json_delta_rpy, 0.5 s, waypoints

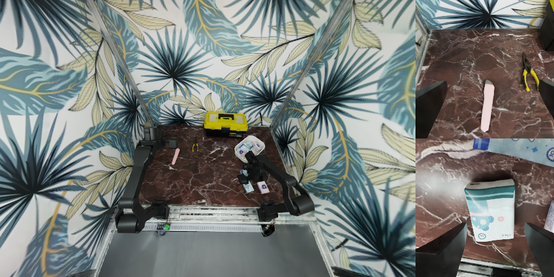R 178 -243 61, -20 2 -98, 19 -98 -6, 55. L 354 302 285, 76 -2 -64, -1 -100 2, 86. Camera -95 40 891, 61 0 -79, 2 -100 1

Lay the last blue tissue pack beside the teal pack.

{"right": {"position": {"x": 194.2, "y": 1.1, "z": 43.2}, "rotation": {"roll": 2.3, "pitch": -10.6, "yaw": 19.1}}, "left": {"position": {"x": 0.0, "y": -0.2, "z": 0.1}, "rotation": {"roll": -0.1, "pitch": -0.1, "yaw": 0.1}}}
